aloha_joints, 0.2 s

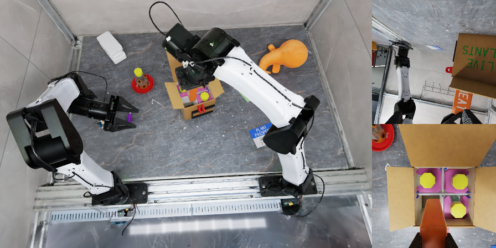R joints 49 124 135 -84 10 31, 331 27 228, 32 10 -94, 28 -96 -1, 24. L joints 16 106 67 -91 55 -56, 247 233 147, -12 -90 -43, 98 -5 -19, 57. Camera -21 53 804, 34 0 -94, -5 -100 -2
[0.284, 1.857, 1.168, -1.592, 0.966, -0.975, 0.61, 0.852, 2.165, 2.355, -1.464, 0.179, 0.535, 0.25]

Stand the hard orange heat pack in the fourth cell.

[0.284, 1.858, 1.172, -1.625, 0.965, -0.976, 0.61, 0.860, 2.156, 2.293, -1.421, 0.182, 0.540, 0.01]
